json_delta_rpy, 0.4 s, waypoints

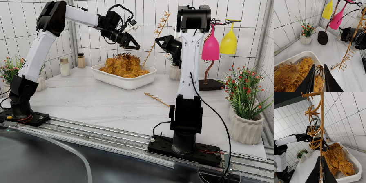R 460 -103 249, 39 90 19, 83 -26 -49, 3. L 505 18 205, 27 -84 -47, -84 -44 31, 20. Camera -503 -342 385, 87 31 -37, 34 -94 -1

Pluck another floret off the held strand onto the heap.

{"right": {"position": {"x": -23.3, "y": 15.5, "z": -62.7}, "rotation": {"roll": -3.6, "pitch": 6.3, "yaw": 7.4}, "grip": 0.00}, "left": {"position": {"x": 49.9, "y": 54.0, "z": -15.8}, "rotation": {"roll": 1.1, "pitch": -1.2, "yaw": 6.9}, "grip": 0.00}}
